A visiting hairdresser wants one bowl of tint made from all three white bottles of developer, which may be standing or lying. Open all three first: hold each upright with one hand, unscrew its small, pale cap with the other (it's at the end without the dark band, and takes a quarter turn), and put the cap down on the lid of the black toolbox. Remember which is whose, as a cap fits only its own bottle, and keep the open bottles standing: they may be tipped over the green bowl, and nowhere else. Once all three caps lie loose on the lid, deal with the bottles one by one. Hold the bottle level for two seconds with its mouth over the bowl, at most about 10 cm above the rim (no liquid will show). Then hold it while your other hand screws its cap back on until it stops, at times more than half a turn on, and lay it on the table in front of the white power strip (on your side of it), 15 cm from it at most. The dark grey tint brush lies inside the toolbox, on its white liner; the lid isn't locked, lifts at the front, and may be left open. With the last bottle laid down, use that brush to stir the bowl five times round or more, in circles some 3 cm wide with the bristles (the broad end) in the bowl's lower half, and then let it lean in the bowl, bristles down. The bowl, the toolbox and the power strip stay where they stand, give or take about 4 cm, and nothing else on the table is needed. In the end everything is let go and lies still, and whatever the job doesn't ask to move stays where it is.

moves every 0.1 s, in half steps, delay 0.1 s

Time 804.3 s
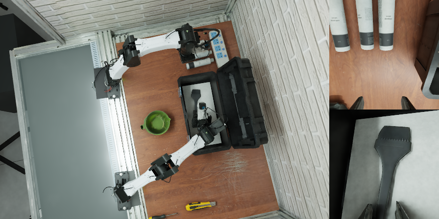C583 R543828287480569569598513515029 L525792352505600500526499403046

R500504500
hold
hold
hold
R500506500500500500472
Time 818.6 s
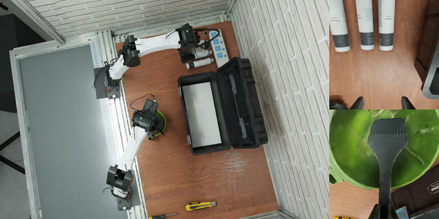C583 R491805257532594488562489577011 L525792352505600500526499403046

R527482448
R548482475
R562484497
R550482525505498497490
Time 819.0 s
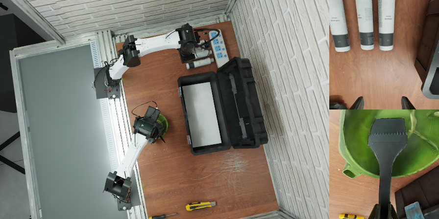C583 R495804251531594487565490576011 L525792352505600500526499403046

R539484547505496497490
R523490537
R503492525
R488488520
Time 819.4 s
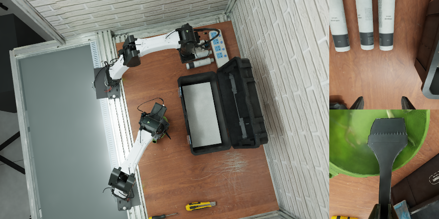C583 R499804257531594489565488575011 L525792352505600500526499403046

R483484525
R488486520
R489490506
R490490498
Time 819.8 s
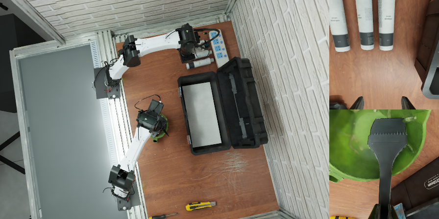C583 R496804260532594489563488577011 L525792352505600500526499403046

R486490497
R483490494
R481490492
R484490488
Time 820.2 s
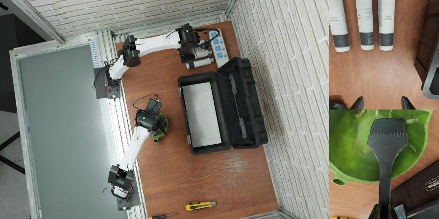C583 R494804261531594488563488577011 L525792352505600500526499403046

R492484490
R496482491
R498482491
R498482491
